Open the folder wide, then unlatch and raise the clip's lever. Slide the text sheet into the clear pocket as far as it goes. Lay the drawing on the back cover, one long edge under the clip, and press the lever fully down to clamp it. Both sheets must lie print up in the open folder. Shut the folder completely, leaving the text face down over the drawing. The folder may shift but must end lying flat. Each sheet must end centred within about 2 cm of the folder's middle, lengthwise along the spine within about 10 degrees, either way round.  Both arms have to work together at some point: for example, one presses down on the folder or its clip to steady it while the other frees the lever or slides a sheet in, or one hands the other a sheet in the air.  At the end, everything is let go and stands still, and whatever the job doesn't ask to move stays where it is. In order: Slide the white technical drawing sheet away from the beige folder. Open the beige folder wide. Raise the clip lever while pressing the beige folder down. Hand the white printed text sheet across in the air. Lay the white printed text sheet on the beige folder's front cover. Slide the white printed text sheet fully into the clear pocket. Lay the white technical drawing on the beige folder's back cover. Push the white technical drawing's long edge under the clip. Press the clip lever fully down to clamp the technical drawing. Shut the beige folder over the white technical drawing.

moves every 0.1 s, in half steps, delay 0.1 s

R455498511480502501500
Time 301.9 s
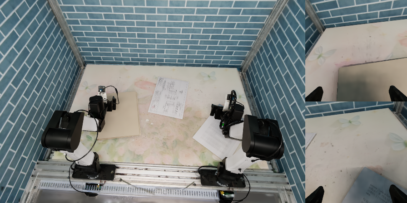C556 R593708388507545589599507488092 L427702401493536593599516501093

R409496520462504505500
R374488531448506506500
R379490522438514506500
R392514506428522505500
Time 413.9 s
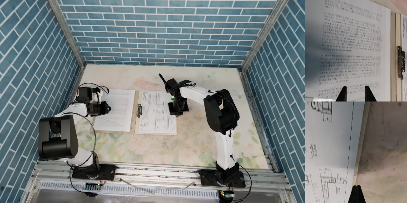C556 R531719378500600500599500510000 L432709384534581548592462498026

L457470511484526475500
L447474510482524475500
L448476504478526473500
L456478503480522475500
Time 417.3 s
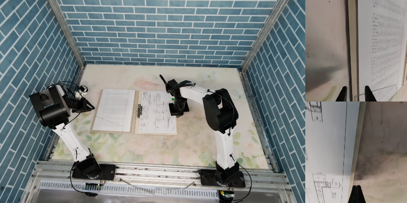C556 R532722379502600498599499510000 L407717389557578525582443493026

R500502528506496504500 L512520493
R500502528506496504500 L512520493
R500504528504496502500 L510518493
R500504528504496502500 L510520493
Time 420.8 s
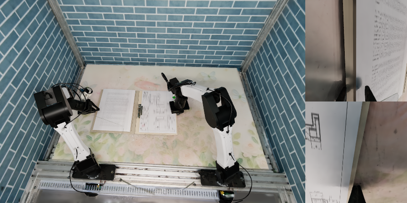C556 R533724384500600501599500513000 L413722391558577525580441496026

R504504494 L508492493496502504500
R502504494 L508492493496502504500
R504504494 L508492493
R502504494 L508492493
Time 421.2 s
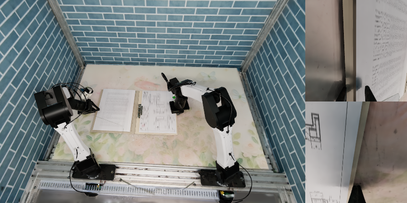C556 R533724384500600501599500513000 L413722390557579524582442495026

R502504494 L506492494
R502504494 L506492496
R502504494 L506492498
R502504494 L506492498
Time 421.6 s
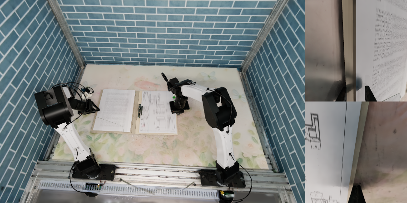C556 R533724384500600501599500513000 L413722390556580523582444496026

R502504494 L504492500
R500504494 L504494502
R500504494 L504494502
R500504494 L502496502
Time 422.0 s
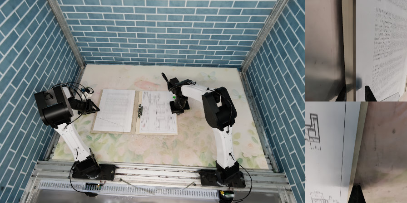C556 R533724384500600501599500512000 L413722389556580523582443496026

R500504494 L502496504
R500504494 L502496504
R500504494 L502498504
R500504494 L502496504
R500504494 L502496504
R500504494 L502498504
R500504494 L502498504
R498504494 L500498504
R498504494
R500504494
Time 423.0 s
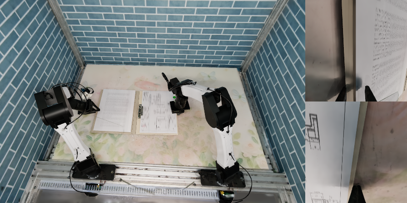C556 R534724384500600501599500512000 L414722389557579523582443496026

R500504496 L492500505
R500504496 L484502503
R498504494 L482504503
R498504494 L484508503
R498504494 L482514503
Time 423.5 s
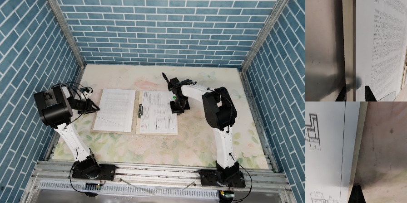C556 R534724384500600501599500512000 L414720389559577524580440497026

R500504496 L482518501500502506500
R500504496 L488518501500502506500
R500504496 L494520500501502508500
R500504496 L494520500501502508500
R500504496 L500520500501502508500
R500504496 L506520500501502508500
R500504496 L506520498498502506500
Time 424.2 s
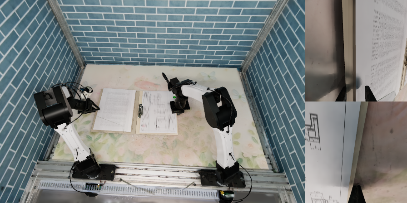C556 R534724384500600501599500512000 L414720390559577525580440496026

R500504496 L510516495498502506500
R498504496 L514514493498502506500
R498504496 L514514493496502506500
R496504496 L512512493496502506500
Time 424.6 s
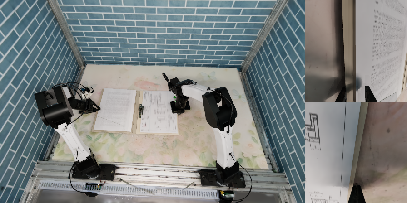C556 R535724384501600501599499512000 L415721390558577525580441495026

R494504494 L508510493498502506500
R492504495 L505510492498502506500
R492504495 L505510492498502506500
R492504495 L503510492496502504500
